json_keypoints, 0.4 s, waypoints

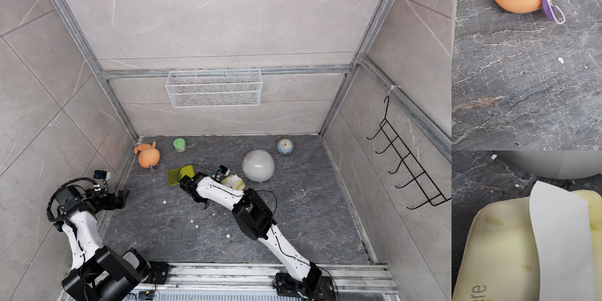R 353 8 75, 59 -49 -64, -56 -82 12, 66. L 247 447 177, 78 0 -63, 0 -100 0, 94. Camera -99 -57 876, 64 8 -76, 8 -100 -4
{"right": {"points": [282.5, 67.1, 152.0, 377.1, 43.3, 69.8, 328.6, -27.5, 79.8]}, "left": {"points": [153.2, 446.8, 252.0, 246.7, 389.7, 176.8, 246.3, 503.7, 176.3]}}

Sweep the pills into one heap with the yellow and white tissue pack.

{"right": {"points": [264.5, 81.1, 152.2, 352.8, 52.2, 72.9, 331.8, 11.5, 77.7]}, "left": {"points": [153.2, 447.0, 252.1, 246.6, 389.7, 177.1, 246.5, 503.7, 176.4]}}
